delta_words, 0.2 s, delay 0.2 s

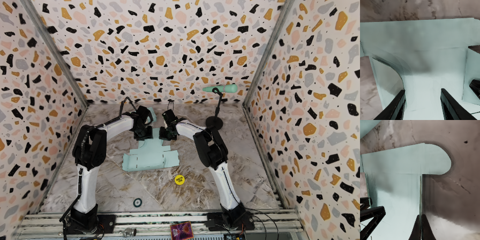R -92 830 579, -45 86 24, 89 44 11, 1. L -182 825 572, 18 96 20, 98 -20 7, 45. Camera 858, 1 75 66, 100 -1 0

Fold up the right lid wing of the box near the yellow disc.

R right 5 down 3 away 1 cw 1 tipright 1 close 1 L left 31 up 10 near 4 tipaway 1 ccw 3 tipleft 14 open 17
